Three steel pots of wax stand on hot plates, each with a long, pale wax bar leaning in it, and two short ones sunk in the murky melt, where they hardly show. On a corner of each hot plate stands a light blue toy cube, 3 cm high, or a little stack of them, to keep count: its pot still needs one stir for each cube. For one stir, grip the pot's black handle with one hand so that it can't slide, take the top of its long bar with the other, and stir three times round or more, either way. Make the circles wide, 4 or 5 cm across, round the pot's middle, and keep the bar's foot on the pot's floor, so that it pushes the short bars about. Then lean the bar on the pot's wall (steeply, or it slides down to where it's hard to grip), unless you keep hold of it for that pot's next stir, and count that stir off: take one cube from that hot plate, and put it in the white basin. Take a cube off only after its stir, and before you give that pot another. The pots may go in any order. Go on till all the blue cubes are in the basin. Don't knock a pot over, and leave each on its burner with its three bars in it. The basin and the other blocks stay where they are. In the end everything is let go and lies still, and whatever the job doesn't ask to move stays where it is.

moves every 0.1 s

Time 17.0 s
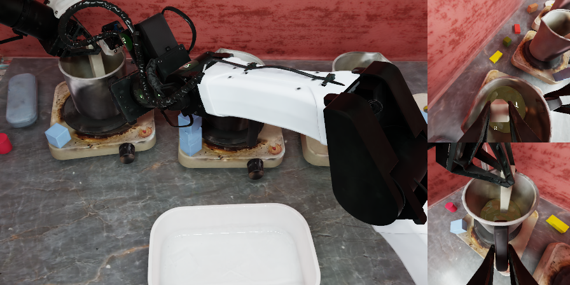C548 R462622388443559558572501569018 L448612409561569539555497417023

L480503480501500503490
L484503472501500505490
L492503469499498506490
L500502470498498505490
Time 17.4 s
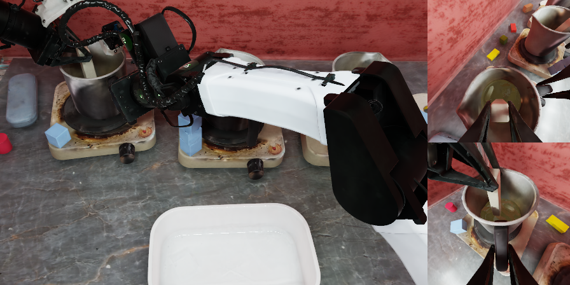C548 R462622388443559558572501569018 L446612403562568539554500416023

L511502478498498505490
L518501486498497504490
L523501497498498503490
L525500505498498502490
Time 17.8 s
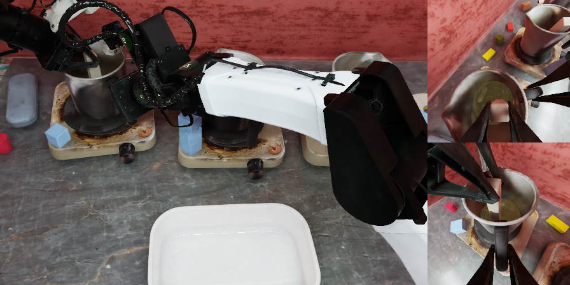C548 R462622388443559558572501569018 L451612400561569539554500416023

L516500515498498502490
L507500525499497502490
L494501528500497502490
L486501524500497503490
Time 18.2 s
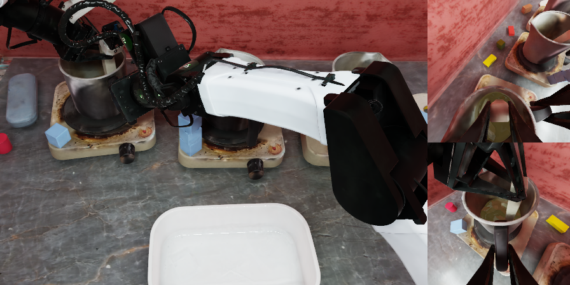C548 R462622388443559558572501569018 L456612407561569538553499415023

L477501515499497503490
L470502509499497503490
L468502496500498503490
L469503488500499503490
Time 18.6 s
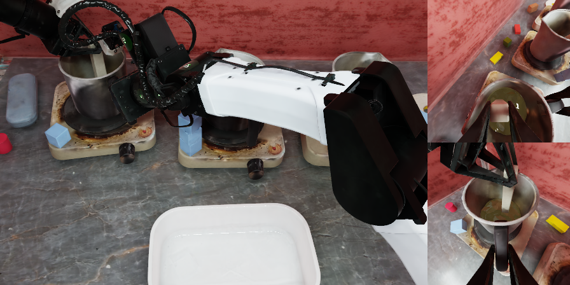C548 R462622388443559558572501569018 L449612410561569539555498416023

L478503479
L482503471499499505490
L490502468498498506490
L499502468498498505490
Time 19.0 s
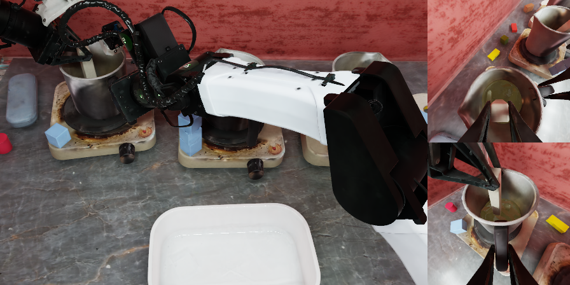C548 R462622388443559558572501569018 L446612403562568539554500416023

L510502476498498504490
L516501483498498504490
L522501495498498503490
L525500503498498503490
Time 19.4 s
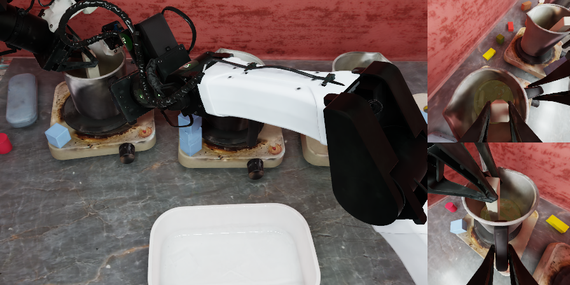C548 R462622388443559558572501569018 L451612400561569539554500416023

L518500513499498502490
L510500523499497502490
L497500529500497502490
L488500527500497502490
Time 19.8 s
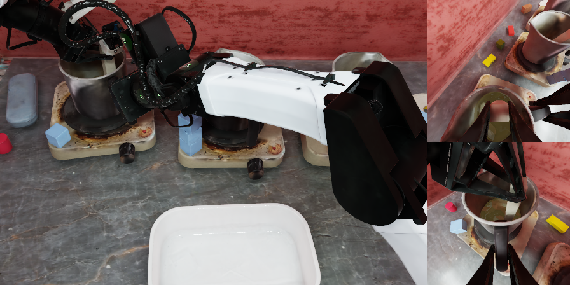C548 R462622388443559558572501569018 L456612407561569538553499415023

L478501517500497503490
L471502510499497503490
L468502498499498503490
L469502490500499503490
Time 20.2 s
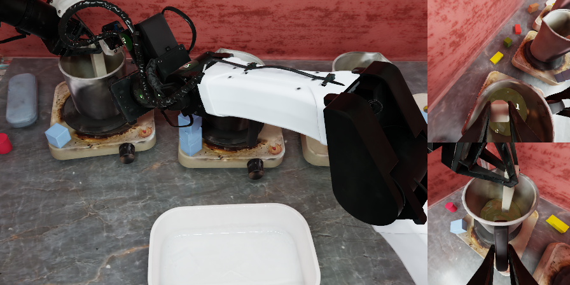C548 R462622388443559558572501569018 L449612410561569539555499417023

L480503480
L488503473
L490502476499499504490
L490501479501498499490
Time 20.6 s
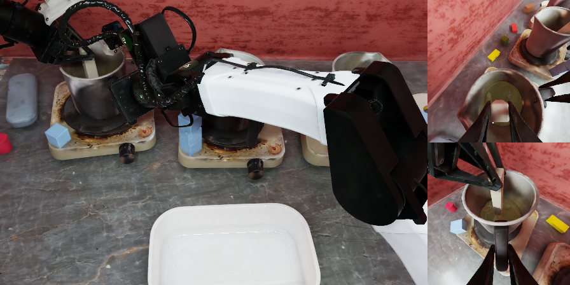C548 R462622388443559558572501569018 L446612405562567540554499416023

L490501482505498494490
L488501482506499491490
L487501486506499490490
L489502490505499491490
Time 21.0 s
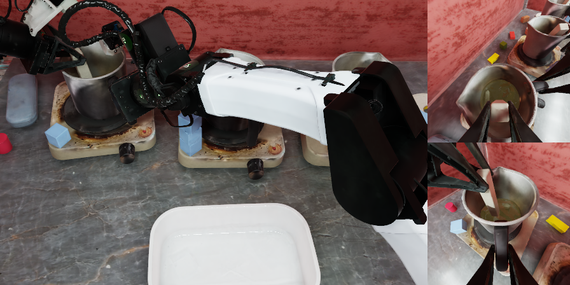C548 R462622388443559558572501569018 L443612401569557545554500416023

L491502491505499492490
L494502492503499495490
L494503493503499495490
L494503492503499495490
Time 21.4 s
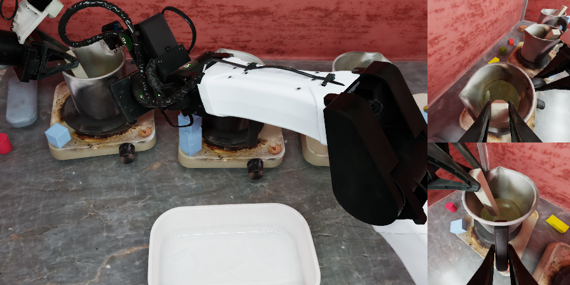C548 R462622388443559558572501569018 L441612399573549547554500416023

L494503492503499495490
L496503494502499498490
L498502495
L499502496
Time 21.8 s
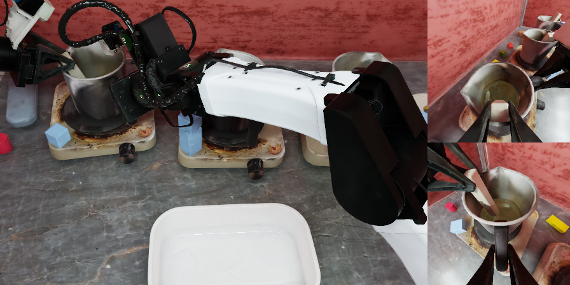C548 R462622388443559558572501569018 L439612399575544548554500416023

L499502496
L498502496
L498502496
L498502496
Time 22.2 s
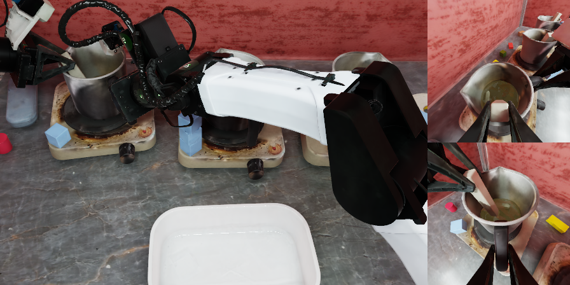C548 R462622388443559558572501569018 L439612398575544549554501416023

L499502497
L499502498498498501490
L498502498
L499502499
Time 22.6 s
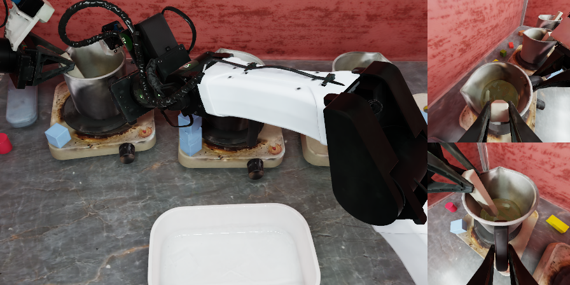C548 R462622388443559558572501569018 L439612398575544550555501416023

L499502499
L500502499
L499502499
L500502499
L500502499
L500502499
L500502499
L500502499
L500502499
L500502500
hold
R500500500500500500531 L500502500499500500534
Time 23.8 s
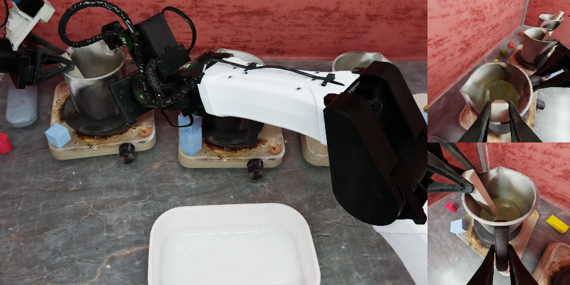C548 R462622388443559558572501570020 L439612398574545550556501417025

R500500500500500500531 L500502500500500500534
R500500500500500500525 L500500501500501500528
L500498503
L500498503
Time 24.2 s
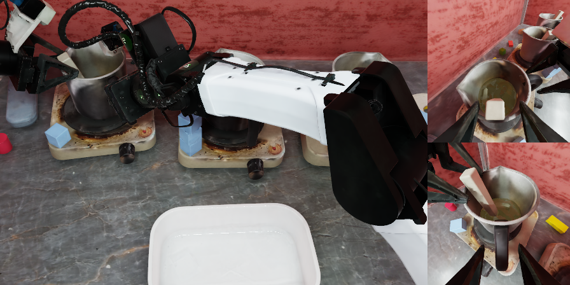C548 R462622388444559558571500570048 L440613397574546549556499417056

L500498503
L499498503
R501495498 L499493502
R503490496 L498489502
R507480492 L497480501
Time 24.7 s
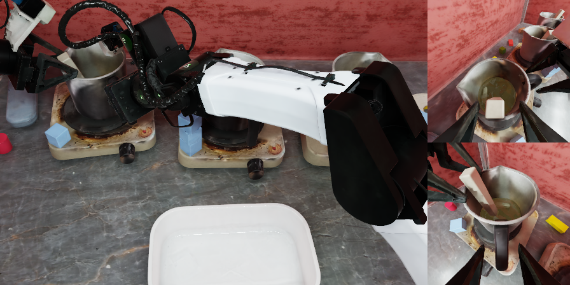C548 R462622387444559558571500570048 L439613396573548548556497417056

R510470488 L496472500503501499500
R518463483500502501500 L493472496503499500500
R523454480501502503500 L490474491503498500500
R531452478502504504500 L488480485502496502500
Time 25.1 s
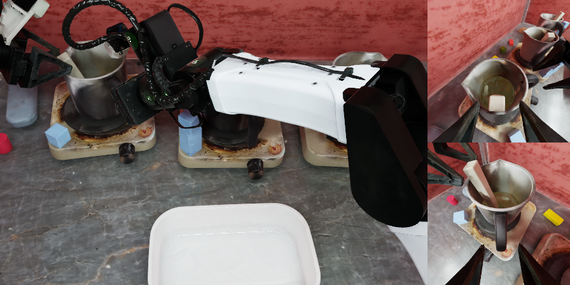C548 R467620383446563556571500570048 L437610396572550548558495419056

R536456477503505504500 L488480480503495503500
R536465480503506504500 L490483479504494503500
R538470483504507505500 L490491478502493503500
R540473485504508505500 L490498480502491504500
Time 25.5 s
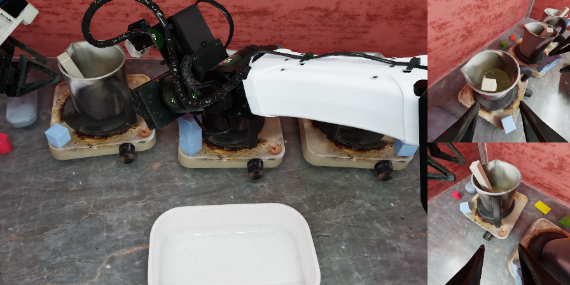C548 R477615374447564556573500568048 L434610388567555551563494423056

R543474485504509505500 L489502482502489505500
R545472487505509505500 L489503484502488506500
R547472489505510506500 L489503487503488507500
R548475490505510506500 L488503489503487507500
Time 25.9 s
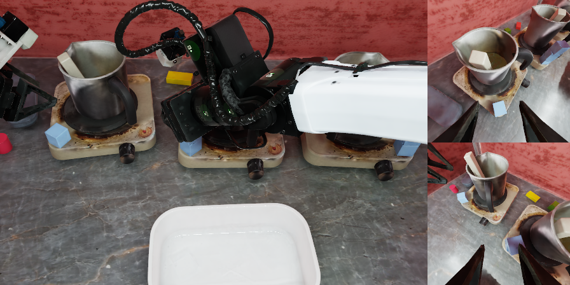C548 R490613368450564559576500564048 L432617379558562553572492431056

R548481492505510505500 L489507489503487507500
R548485493505510505500 L489509490503487507500
R548488494505510504500 L490510491503487507500
R546491497505509504500 L492508496504489506500
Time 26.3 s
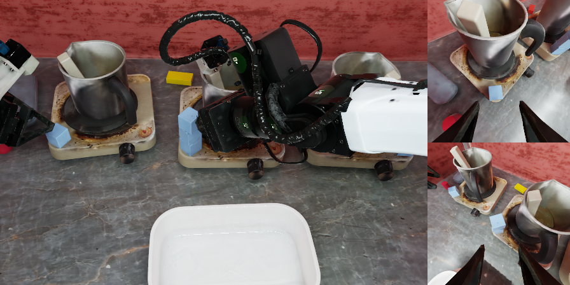C548 R504613364454563562581500559048 L429626372546570555581493441056

R540491500505507504500 L494505500505491505500
R533491502505506504500 L496501504507493504500
R526492501505504504500 L499499505507495503500
R519490500505503504500 L500494506508496503500
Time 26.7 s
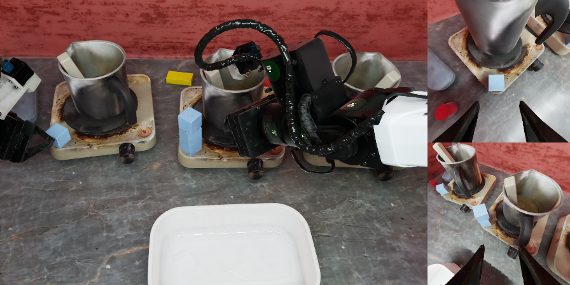C548 R514615364458563566584500554048 L428632370539574555585494448056

R516490501504502504500 L501491509508497502500
R514489502504501503500 L502489510509498501500
R513490502504501503500 L502489511509499501500
R513492501504501503500 L503491510508500500500
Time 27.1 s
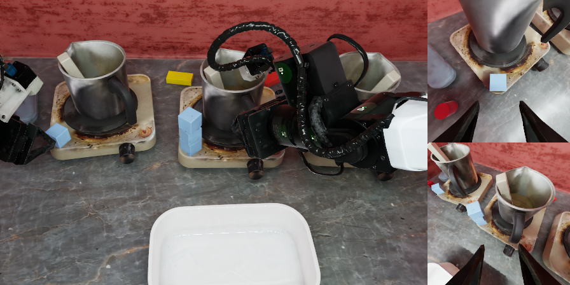C548 R518616364459562566585500553048 L427634370536574557586496450056

R512492500504500503500 L503492510508500500500
R512492501504500503500 L504494509507500500500
R511490501505500503500 L504495508506500500500
R508488501505500503500 L504494508506500499500
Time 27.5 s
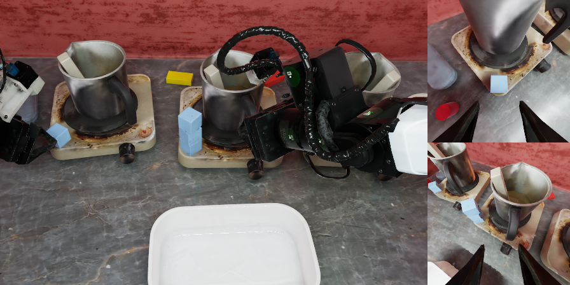C548 R520618365459563566585501552048 L427634371535574558587498450056

R505487500505500503500 L503493508506501499500
R504486501504500503500 L503494507506501499500
R504487500504500502500 L503494506506501499500
R505487500504501502500 L503494506506501499500
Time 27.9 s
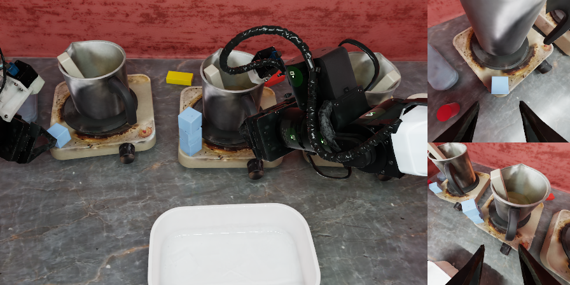C548 R520617365458561567585501553048 L427634372534573559587499451056

R504489500504501502500 L503494505505501499500
R503494501 L504493505504501499500
R502499501 L503494503503501499500
R501502501 L503496501
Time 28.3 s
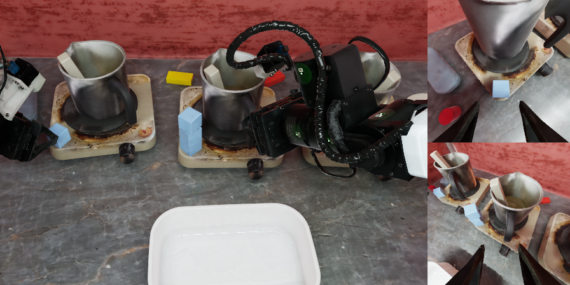C548 R521614365457558569585501552048 L428633373535571561587501450056

R501502500 L502497500
L501498499
R500502500 L501498499
L500498499
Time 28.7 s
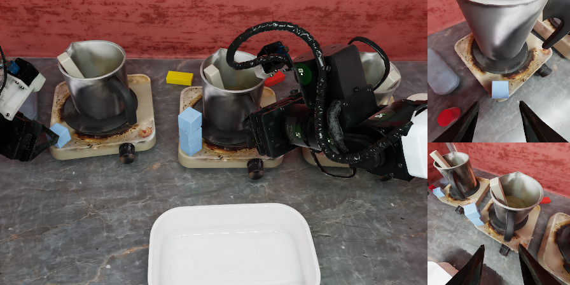C548 R521614365457558569585501552048 L428633373535571561587500450056

L500498499
L500498500
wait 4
L503506503
L505511507
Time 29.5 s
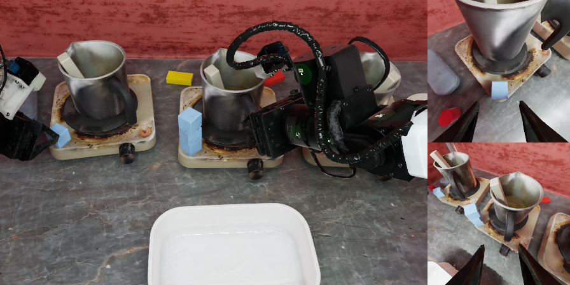C548 R521614365457558569585501552048 L429632373536570562586500450056

L506515509
L504519509
L500519506
L499517506498499501500
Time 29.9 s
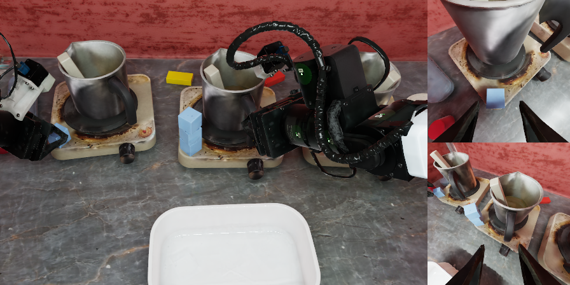C548 R521614365457558569585501552048 L431634375537569562586500448056

L498515507
L499517508
L499517508
L498515509
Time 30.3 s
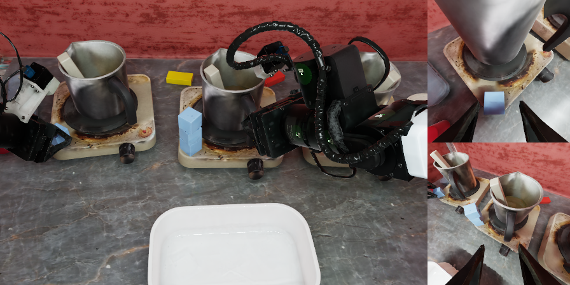C548 R521614365457558569585501552048 L433637376538570561585499448056

L497513508
L496511507
L496509506
L496509505
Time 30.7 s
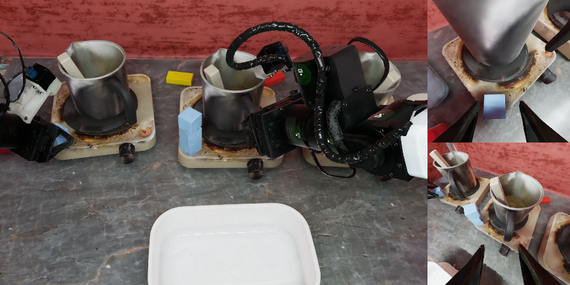C548 R521614365457558569585501552048 L433638377538569561585500448056

L496509504
L495509504
L496508503
L497503503
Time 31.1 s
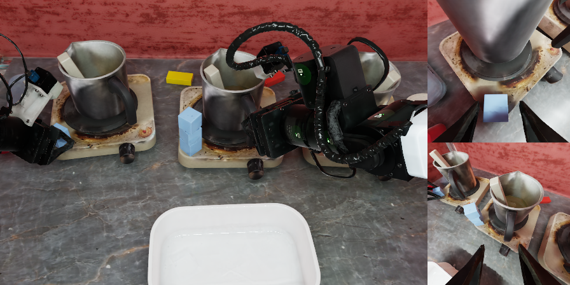C548 R521614365457558569585501552048 L432641377536571560586499449056

L498499503
L499497503
L499497502
L500498502
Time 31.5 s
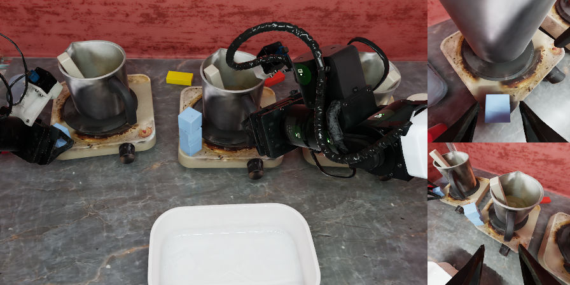C548 R521614365457559569585501552048 L432641377536571561586500449056

L500498502
hold
hold
hold
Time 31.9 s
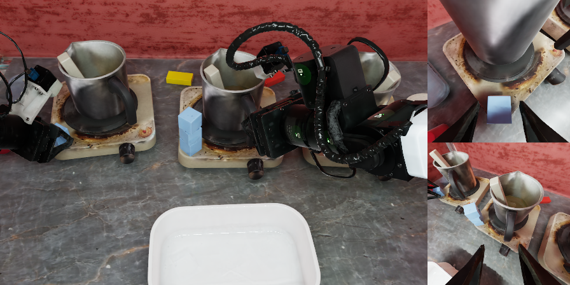C548 R521614365457559569585501552048 L432640378536571561586501449056

hold
hold
L500501499500500499460
L500501499500500499460
L500501499500500499476
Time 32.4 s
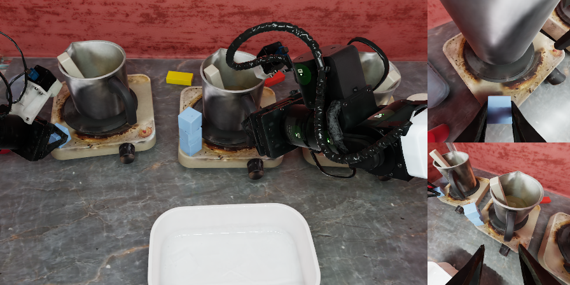C548 R521614365457559569585501552048 L432640378536571561586501449028

L500501499500500499487
L501501499500501499487
L501501499500501499487
L501495498
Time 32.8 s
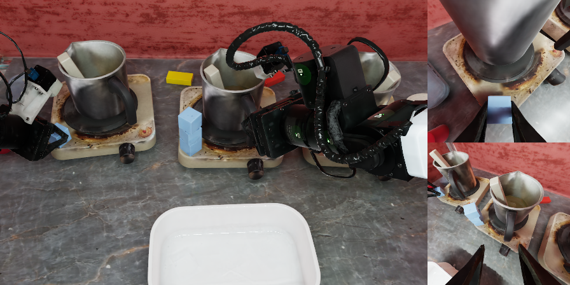C548 R521614365457559569585501552048 L432640378536570561586500449028

L501489498
L503481497
L504472496
L514466489
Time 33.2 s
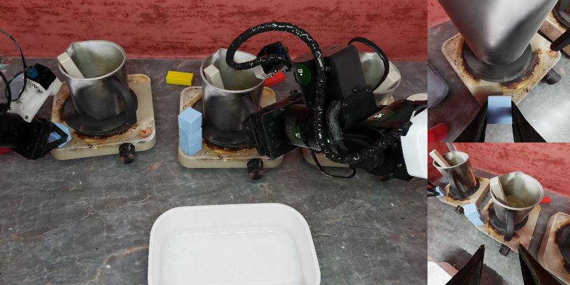C548 R521614365457559569585501552048 L432638377537571560586499449028

L523462483
L520471484
L523483477
L523494471496498501490
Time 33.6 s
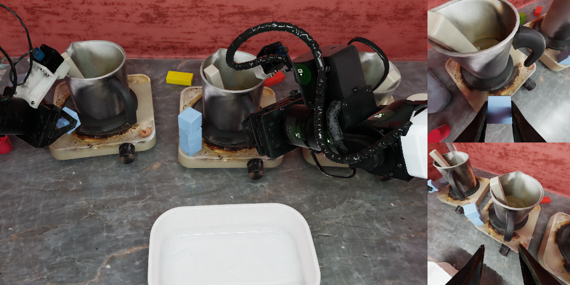C548 R521614365457559569585501552048 L440628375539568562585501447028

L528495466495498501490
L521492475497499501490
L519490477498498501490
L520494475498497501490
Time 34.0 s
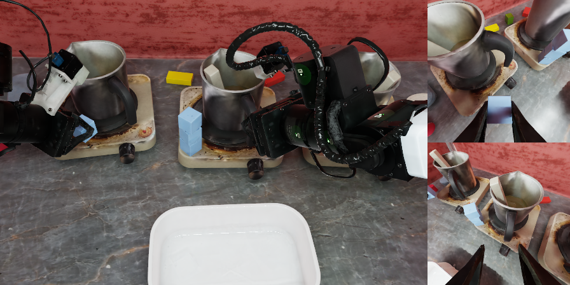C548 R521614365457559569585501552048 L450625368540569561584499445028

L526495468497497502490
L521495474498497502490
L518494476499496502490
L519497475499495502490
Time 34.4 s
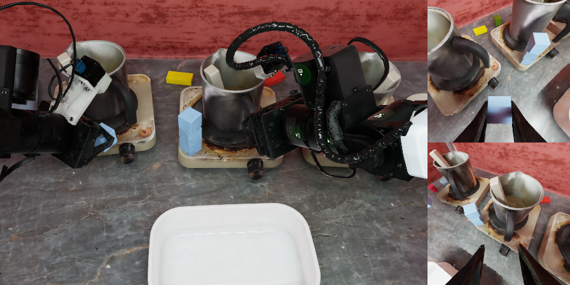C548 R521614365457559569585501552048 L460623361541569559583499444028

L524498470498496502490
L518498477499497501490
L515498479499495501490
L516500478499494502490
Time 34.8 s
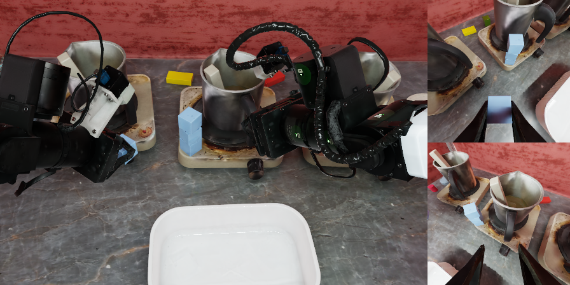C548 R521614365457559569585501552048 L470622353543569558582498442028

L524500473499496502490
L516498479500496502490
L513499481500494502490
L515501480500493502490
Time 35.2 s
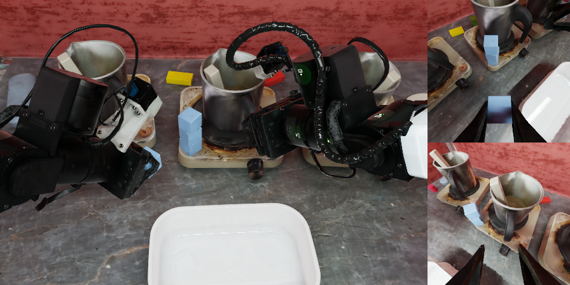C548 R521614365457559569585501552048 L481621346544570557580498441028

L522502475500495502490
L514502481500495502490
L512503484501493502490
L514505485501492502490
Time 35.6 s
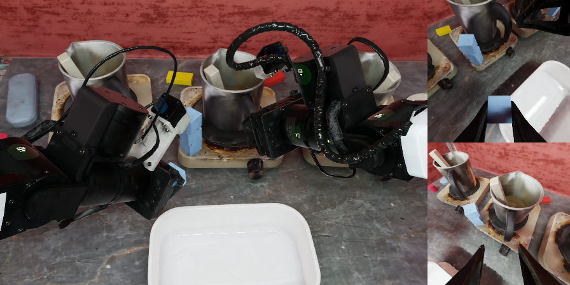C548 R521614365457559569585501552048 L490621339545570555579497439028

L522506480501494502490
L516506487501494501490
L516505491503493500490
L520504492504493499490
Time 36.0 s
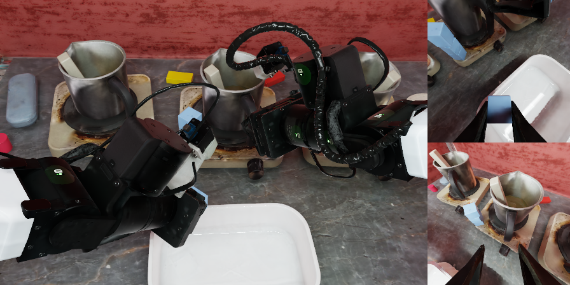C548 R521614365457559569585501552048 L499626331543573553579497439028

L527506489504494499490
L528512490504495499490
L525514496505494497490
L517515503506493496490
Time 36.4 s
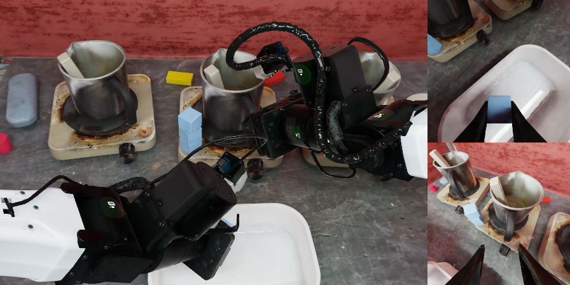C548 R521614365457559569585501552048 L508634325542575551578499438028

L510516507506493495490
L502510509506494496490
L498512508505495498490
L499511507505496498490
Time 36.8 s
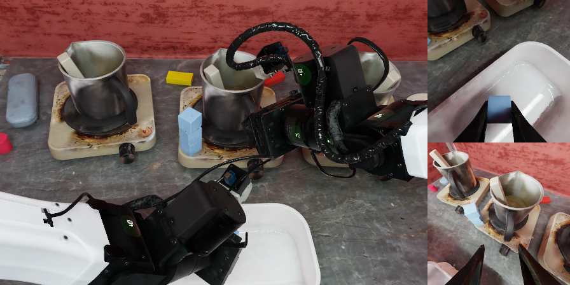C548 R521614365457559569585501552048 L510640325543573553580497440028

L498513506505496499490
L496510505505497500490
L496507505505497499490
L497504506505497499490
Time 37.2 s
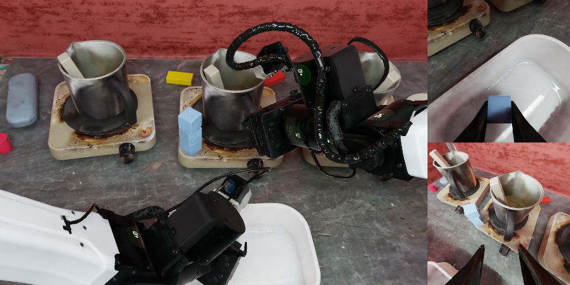C548 R521614365457559569585501552048 L510644325543572554580497440028

L497506506504497500490
L496507505504497500490
L495507504504497500490
L494507504504497501490
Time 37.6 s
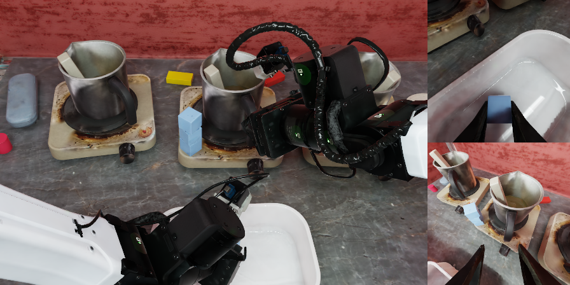C548 R521614365457559569585501552048 L510647326543572554580497440028

L494505504504497501490
L495502504504497501490
L494500504504497501490
L494499504503497501490
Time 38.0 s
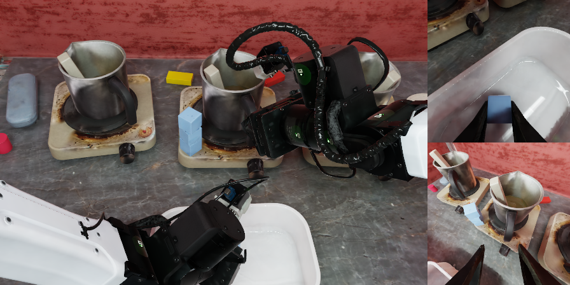C548 R521614365457559569585501552048 L511648326544571555580497440029

L493500504503497501490
L493500504503497501490
L494500503503498501490
L496499503
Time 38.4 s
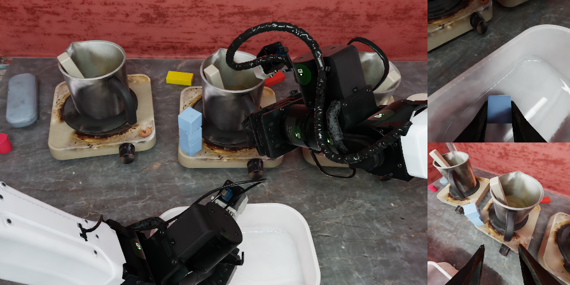C548 R521614365457559569585501552048 L509648326542571557581499442029

L499498502
L500498501
hold
hold
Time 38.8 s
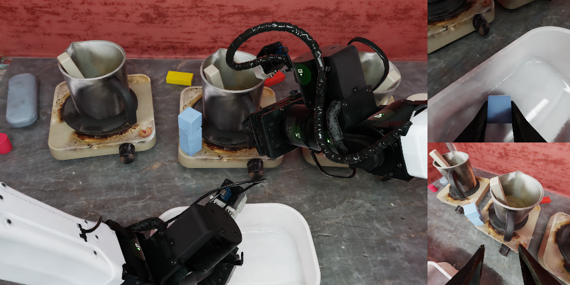C548 R521614365457559569585501552048 L509648327541570558582499443029

hold
L501499499500500500514
L501499500500500500513
L501499500500500500511
